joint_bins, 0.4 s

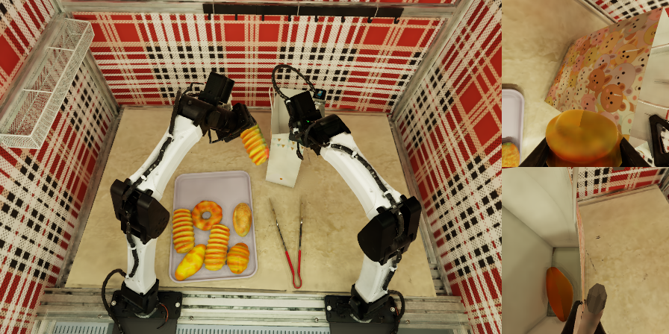R joints 28 107 108 -56 29 35, 451 -156 261, 67 -19 -72, -28 -96 0, 2. L joints -26 117 125 -59 16 -50, 450 31 270, 42 -52 -75, 16 -77 62, 52. Camera -125 15 970, 53 0 -85, 2 -100 1

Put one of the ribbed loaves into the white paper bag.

128 128 128 128 128 128 0 131 129 137 151 141 137 127
